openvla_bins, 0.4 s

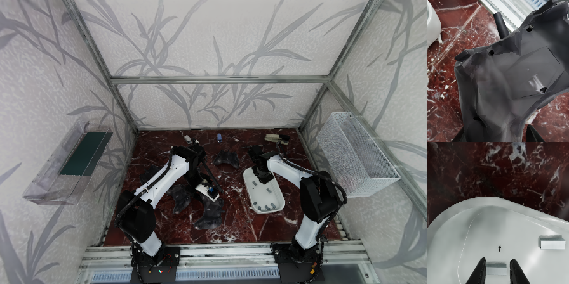R 263 190 940, 21 45 87, 49 72 -49, 21. L -32 235 752, 41 79 45, -66 60 -45, 52. Camera 912, 0 -62 -79

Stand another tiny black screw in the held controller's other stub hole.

128 135 137 125 132 132 60 128 128 128 128 128 128 31
